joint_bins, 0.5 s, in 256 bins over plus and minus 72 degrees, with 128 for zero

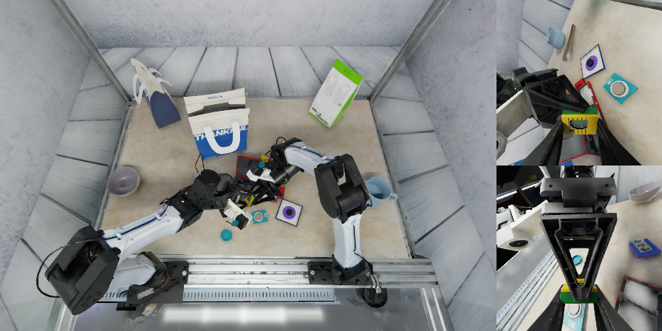R joints 27 127 85 -79 -70 -97, 230 -16 100, -57 77 -30, 80 43 -41, 36. L joints -41 82 35 8 30 83, 225 4 109, 20 -82 -54, -57 35 -75, 42. Camera 0 0 850, 43 0 -90, 0 -100 0

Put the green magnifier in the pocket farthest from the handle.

128 128 128 128 128 128 146 128 128 127 130 128 128 0
